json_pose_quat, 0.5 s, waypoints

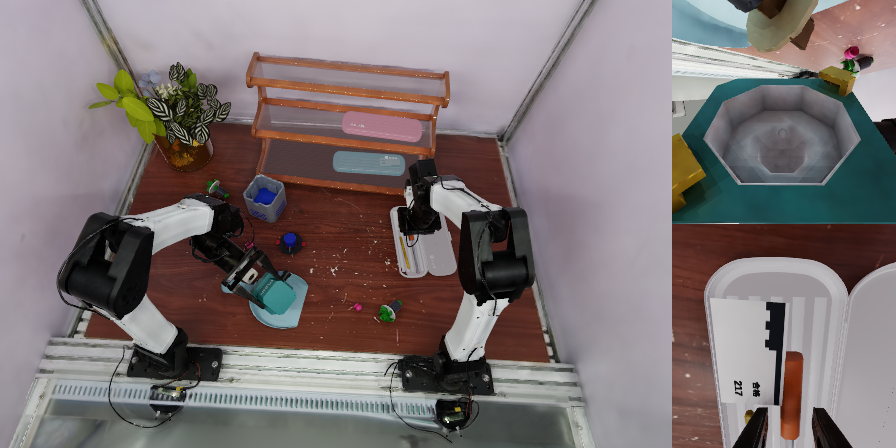R 363 -244 28, 16 2 -99, 12 -99 0, 27. L 138 97 128, -48 -79 -38, 81 -56 15, 58. Camera -135 -40 883, 51 0 -86, 4 -100 2
{"right": {"position": [0.363, -0.244, 0.028], "rotation": [0.004, -0.995, -0.057, -0.080], "gripper": 0.027}, "left": {"position": [0.138, 0.097, 0.128], "rotation": [0.312, 0.755, 0.349, -0.459], "gripper": 0.058}}

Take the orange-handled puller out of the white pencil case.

{"right": {"position": [0.361, -0.246, 0.007], "rotation": [0.004, -0.996, -0.057, -0.074], "gripper": 0.023}, "left": {"gripper": 0.017}}
